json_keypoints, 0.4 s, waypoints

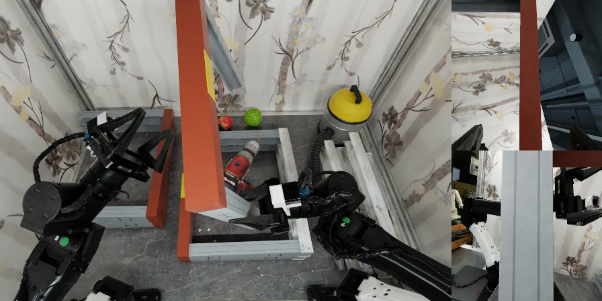R 120 1 390, -14 98 15, 97 11 22, 33. L 224 141 516, 61 -68 41, -24 34 91, 84. Camera -81 20 876, 57 -1 -82, -2 -100 -1
{"right": {"points": [137.2, -116.0, 371.7, 94.1, -1.5, 383.9, 145.9, 4.3, 395.5]}, "left": {"points": [151.4, 222.7, 466.7, 211.6, 158.6, 563.6, 236.7, 123.5, 468.5]}}

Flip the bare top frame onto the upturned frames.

{"right": {"points": [137.6, -115.9, 371.5, 110.8, 0.5, 387.3, 130.2, 2.6, 391.6]}, "left": {"points": [201.0, 161.5, 507.3, 261.8, 92.3, 600.2, 284.8, 61.1, 503.5]}}
